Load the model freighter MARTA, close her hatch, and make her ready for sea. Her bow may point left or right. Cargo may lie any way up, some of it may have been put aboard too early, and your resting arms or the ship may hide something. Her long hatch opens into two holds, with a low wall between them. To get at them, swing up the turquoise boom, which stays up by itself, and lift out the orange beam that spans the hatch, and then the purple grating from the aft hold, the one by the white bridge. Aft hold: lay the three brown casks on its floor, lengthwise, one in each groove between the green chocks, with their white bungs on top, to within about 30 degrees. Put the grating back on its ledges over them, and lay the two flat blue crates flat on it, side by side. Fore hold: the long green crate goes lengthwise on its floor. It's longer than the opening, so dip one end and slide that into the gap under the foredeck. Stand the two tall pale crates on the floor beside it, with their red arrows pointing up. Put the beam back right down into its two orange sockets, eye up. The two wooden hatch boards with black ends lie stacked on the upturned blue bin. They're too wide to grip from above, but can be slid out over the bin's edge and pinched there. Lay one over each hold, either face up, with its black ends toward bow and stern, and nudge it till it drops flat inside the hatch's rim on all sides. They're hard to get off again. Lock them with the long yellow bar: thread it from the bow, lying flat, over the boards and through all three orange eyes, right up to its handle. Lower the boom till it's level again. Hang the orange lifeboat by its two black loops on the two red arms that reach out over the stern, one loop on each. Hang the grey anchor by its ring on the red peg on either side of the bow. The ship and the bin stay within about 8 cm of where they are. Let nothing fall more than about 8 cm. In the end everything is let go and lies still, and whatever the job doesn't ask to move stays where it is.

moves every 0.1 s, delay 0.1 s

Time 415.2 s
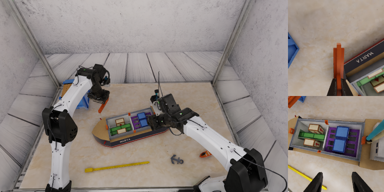C549 R508673358455577545585522548050 L441681392504599517596501473005

R508480505517490508492 L534492478499479502496
R506478506519489508492 L534498478500478502496
R506479507519489507500 L532500480501477502496
R505480510519489506500 L532501480502477502496
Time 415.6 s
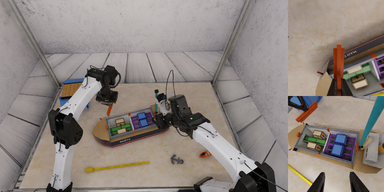C549 R513666359447566553581520555043 L454678386501598518599501489005

R504479513520489505500 L533504480503477502496
R504479516520489505500 L532506481504478502496
R505480518520490504500 L531510481504479502496
R504481518519490503500 L527514482503480502496
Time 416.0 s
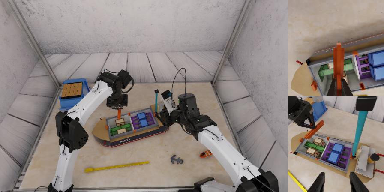C549 R516660364440554559576515563043 L467678379497598520600502506006

R502484517517491502500 L523514486504482501496
R501488515515492502500 L519514489504485501496
R499494512511493501500 L512512494503488502496
R500495512510494501500 L509508496503490502496
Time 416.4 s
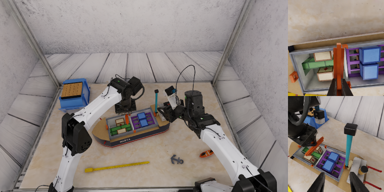C549 R518655369436545563572508569043 L475681374495598521598501519006

R501497512509495500500 L507508498503492502496
R503497513509496500500 L506509498503493502496
R503496512508496500500 L506509498502495502496
R502495511508496500500 L505510498502496503496
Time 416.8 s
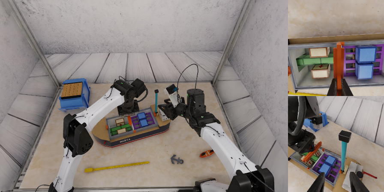C549 R519654372434541563571504571043 L477681373495597523597499525006

R501495510508496500500 L504511498501496503496
R501493511508497500500 L505512498501496503496
R502492510508497500500 L504512498501496503496
R501493509507497500500 L503512499501497504496
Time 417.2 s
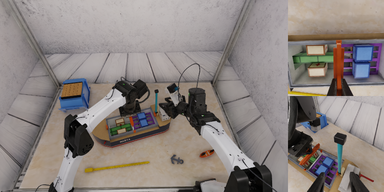C549 R520654374434539564570501572043 L479681372495597524596498528006

R500493507506498500500 L501512500500498504496
R499494505506498501500 L499512501500499504496
R499494504505498501500 L499512501500499504496
R499495504505498501500 L499512501500499504496
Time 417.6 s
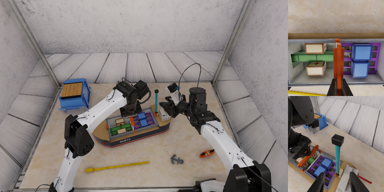C549 R520653375433537564569500572043 L479681371495597524596498529006

R499497503504498500500 L498513501500499504496
R500498503503499500500 L499513501499499504496
R500500502 L499512500499500503495
L499510500
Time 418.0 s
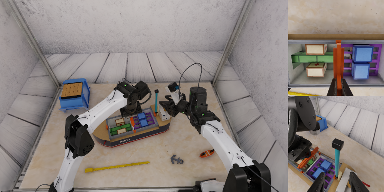C549 R520652375432535565568498573043 L479682372492596525595500530006

R500502500 L499506499
R500503500 L500503500
R500503500
R500503499
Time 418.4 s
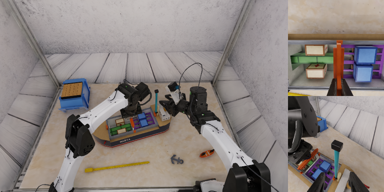C549 R520652376432534565568497573043 L479684372491597525595501530006

R500503499
R500503499
R500503499
R500503499 L502505500
R500502499 L503509501499500499496
L503512500
